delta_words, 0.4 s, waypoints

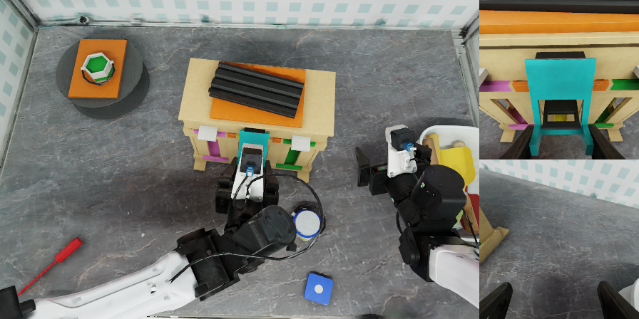R 289 650 252, -10 42 90, 97 -16 18, 88. L 17 587 192, 11 39 91, 99 1 -12, 51. Camera 729, -1 94 33, 100 1 0

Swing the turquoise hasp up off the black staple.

R right 0 L left 6 up 23 near 24 tipnear 7 tipleft 2 close 3
